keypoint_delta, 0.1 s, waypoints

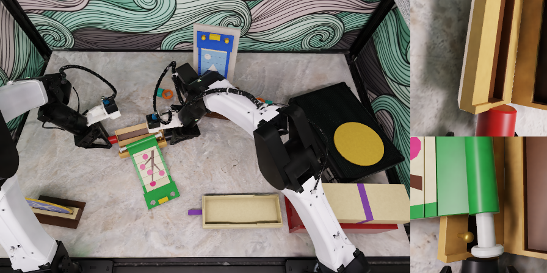R -94 682 363, -54 82 -17, -35 -4 93, 39. L -287 686 348, 50 86 -4, 42 -29 -86, 40. Camera 708, 1 88 47, 100 -1 0

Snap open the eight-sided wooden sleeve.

R500494500501503500500501509 L516487482481523540481491555
